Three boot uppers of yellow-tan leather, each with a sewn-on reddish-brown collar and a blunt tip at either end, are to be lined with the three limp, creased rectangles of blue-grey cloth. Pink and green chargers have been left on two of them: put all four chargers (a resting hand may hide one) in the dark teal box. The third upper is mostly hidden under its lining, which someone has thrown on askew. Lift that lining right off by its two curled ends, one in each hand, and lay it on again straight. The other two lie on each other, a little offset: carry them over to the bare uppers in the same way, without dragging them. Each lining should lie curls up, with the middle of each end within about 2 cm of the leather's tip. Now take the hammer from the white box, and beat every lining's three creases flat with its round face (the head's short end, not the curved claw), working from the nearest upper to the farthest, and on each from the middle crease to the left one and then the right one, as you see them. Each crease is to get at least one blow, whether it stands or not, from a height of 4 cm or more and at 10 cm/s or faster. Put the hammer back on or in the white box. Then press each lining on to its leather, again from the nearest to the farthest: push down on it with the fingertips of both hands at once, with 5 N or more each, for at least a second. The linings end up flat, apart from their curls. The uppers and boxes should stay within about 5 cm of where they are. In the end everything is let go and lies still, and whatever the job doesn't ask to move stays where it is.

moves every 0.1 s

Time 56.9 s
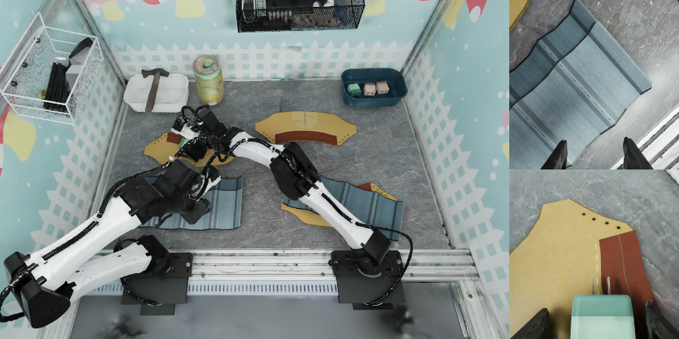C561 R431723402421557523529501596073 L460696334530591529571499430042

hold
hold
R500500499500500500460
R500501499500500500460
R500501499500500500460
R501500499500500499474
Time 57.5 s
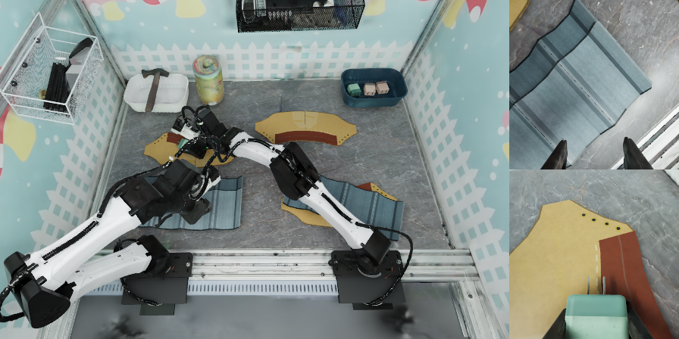C561 R431724402421556524529501596040 L460696334530591529571499430042

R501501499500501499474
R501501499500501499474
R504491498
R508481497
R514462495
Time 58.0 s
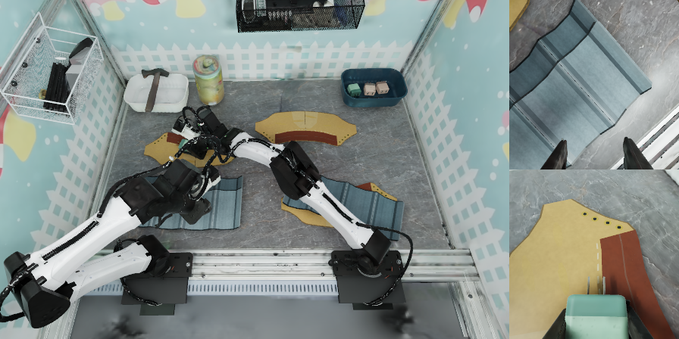C561 R432723402420556524529501596040 L460696334530591529571499430042

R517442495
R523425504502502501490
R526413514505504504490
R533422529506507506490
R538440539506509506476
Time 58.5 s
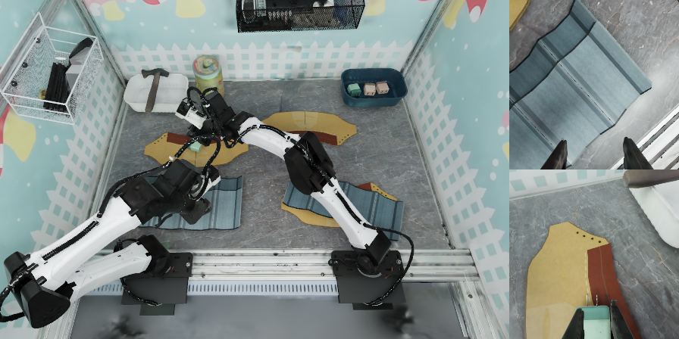C561 R441703405422556528533500594017 L460696334530591529571499430042

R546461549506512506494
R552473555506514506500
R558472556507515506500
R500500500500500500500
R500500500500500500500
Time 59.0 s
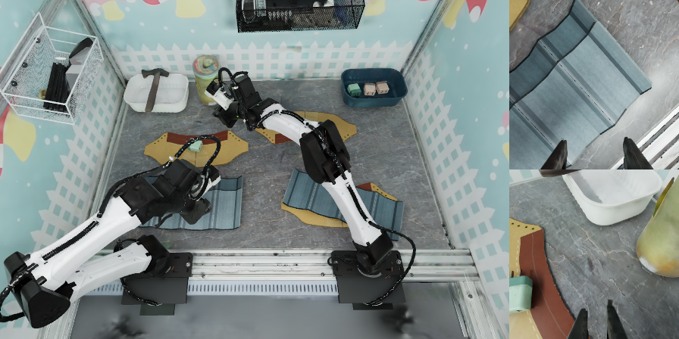C561 R461703423427555540548500588014 L460696334530591529571499430042

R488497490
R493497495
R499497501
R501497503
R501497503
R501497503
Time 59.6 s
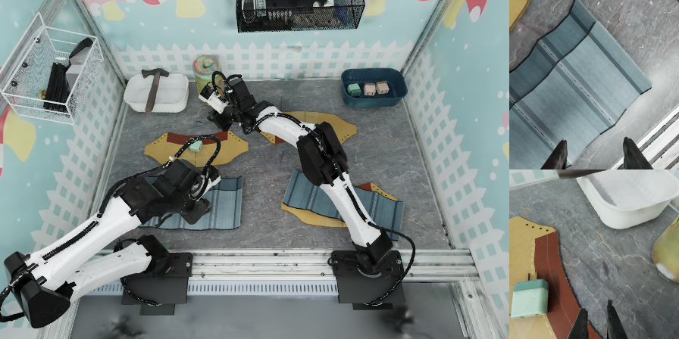C561 R457703419425555537544500590014 L460696334530591529571499430042

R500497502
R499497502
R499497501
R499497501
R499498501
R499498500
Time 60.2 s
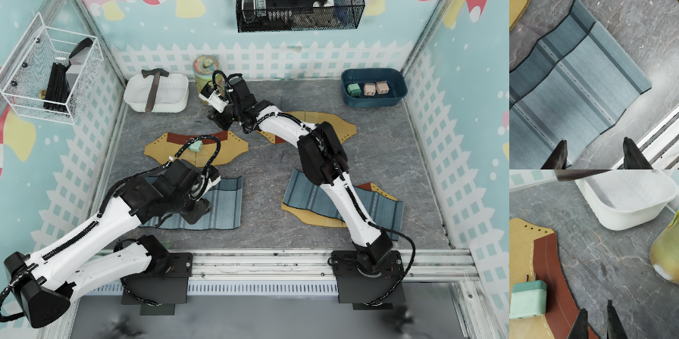C561 R457703420425555538545499589014 L460696334530591529571499430042

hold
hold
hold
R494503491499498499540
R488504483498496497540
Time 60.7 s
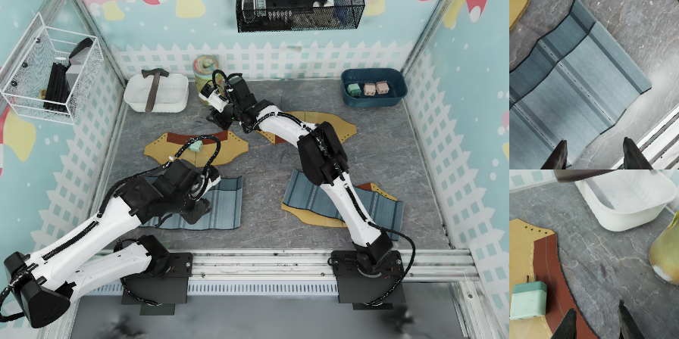C561 R457702420425555538545499589031 L460696334530591529571499430042

R479506470497493495540
R471507459497490494521
R467509454496488493512
R470512456496489493500
R479513467496492494500
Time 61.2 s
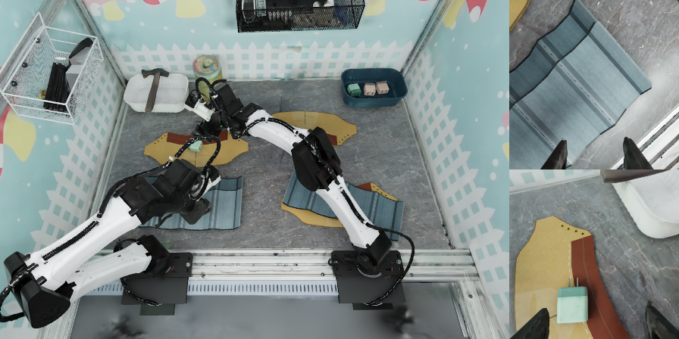C561 R447701407424559528534500594073 L460696334530591529571499430042

R488515476496494494500
R495514485497496495500
R498512491498497496500
R498510492499498497500
R497508493
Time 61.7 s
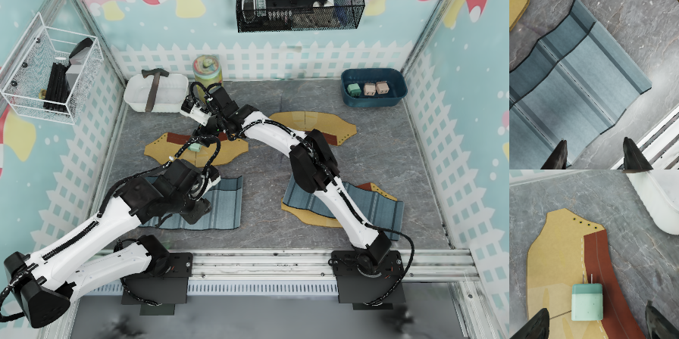C561 R445703403426563524532501595073 L460696334530591529571499430042

R496507494
R496507494
R497507494
R498505496
R499502498
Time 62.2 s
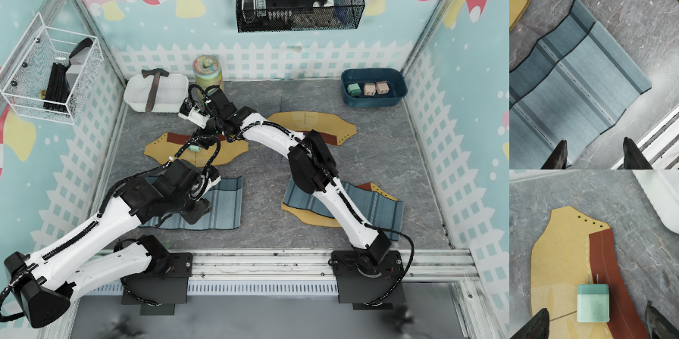C561 R444705402426563523530501595073 L460696334530591529571499430042

R501502500
R501502501
R501502501
R501502501
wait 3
R499508501499500498500
R496514501498501496500
R494520501498501495500
R494521499498501494500
